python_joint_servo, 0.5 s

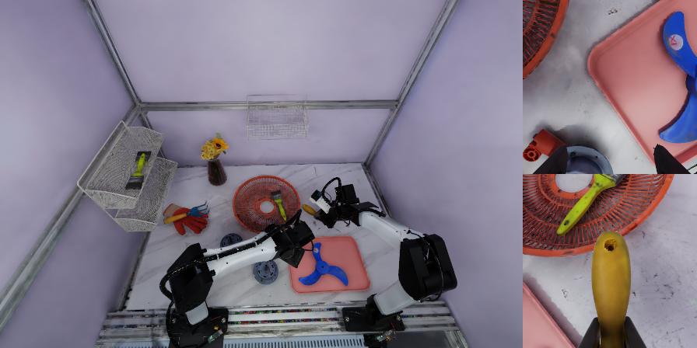R joints 12 92 59 -26 -21 -31, 364 -162 89, 39 45 -80, 75 -66 0, 20. L joints -62 97 75 -51 -9 -28, 199 -13 109, 28 -18 -94, -54 -84 0, 68. Camera -109 88 906, 66 -1 -75, -1 -100 0
right.servo_j([0.208, 1.611, 1.024, -0.447, -0.371, -0.539])
right.gripper.move(0.020)
left.servo_j([-1.077, 1.690, 1.314, -0.894, -0.162, -0.493])
left.gripper.move(0.068)

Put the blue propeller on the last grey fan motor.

right.servo_j([0.042, 1.817, 1.147, -0.389, -0.431, -0.622])
right.gripper.move(0.000)
left.servo_j([-1.223, 1.964, 1.580, -0.913, -0.223, -0.652])
left.gripper.move(0.069)
